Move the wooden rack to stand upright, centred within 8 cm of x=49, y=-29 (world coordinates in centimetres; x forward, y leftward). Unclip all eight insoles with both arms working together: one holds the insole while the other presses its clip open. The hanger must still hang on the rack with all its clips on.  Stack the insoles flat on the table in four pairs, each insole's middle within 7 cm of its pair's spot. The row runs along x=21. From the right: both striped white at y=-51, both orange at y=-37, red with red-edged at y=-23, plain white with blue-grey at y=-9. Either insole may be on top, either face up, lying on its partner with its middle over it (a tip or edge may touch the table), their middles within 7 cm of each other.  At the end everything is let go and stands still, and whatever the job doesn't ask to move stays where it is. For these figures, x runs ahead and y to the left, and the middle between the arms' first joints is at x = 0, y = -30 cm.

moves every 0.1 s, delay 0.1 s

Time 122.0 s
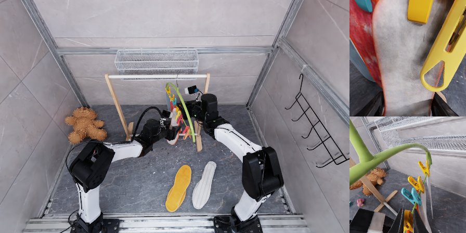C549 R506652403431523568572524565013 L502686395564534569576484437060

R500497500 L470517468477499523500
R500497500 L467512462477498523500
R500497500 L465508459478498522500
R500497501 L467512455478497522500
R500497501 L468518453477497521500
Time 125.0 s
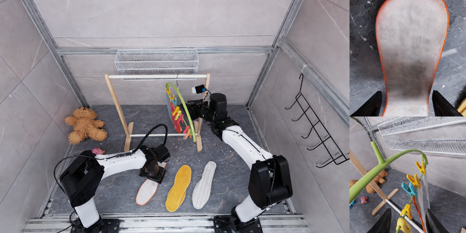C549 R513648398430524568572525565047 L475718336502600505594500467073

R501498495 L488512488494499506500
R501495497 L488511489495499506500
R500496499 L490507491496500505500
L493494493497500503506
L496483495498500501506
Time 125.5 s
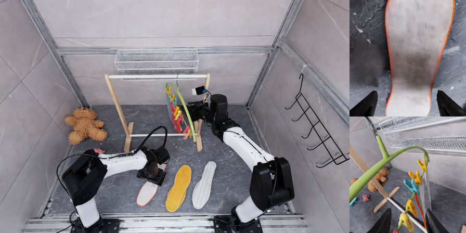C549 R513648396429524567571526566047 L473721333498600501594503467080

R500502501 L499475496
R500502501 L503468499
L506465502503500497500
L506468502503500496500
L505472501503500497500
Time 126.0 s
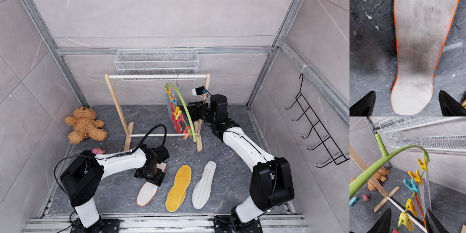C549 R513649396429524567571526566047 L471716331494600498595504468084

L504476500502500498500
L505476501503501497500
L506475502503501497500
L506475503503501496500
L506475503504501496500
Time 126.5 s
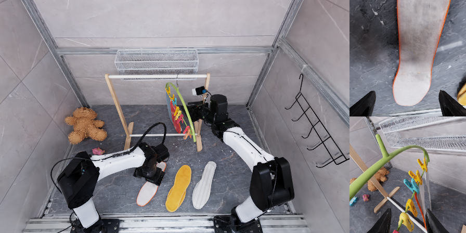C549 R513648396429524567571526566047 L471712330493600497595505468084

L506478503504501496500
L506480502503501496500
L506482504503500496500
L507484504504500496500
L507485504504500496500
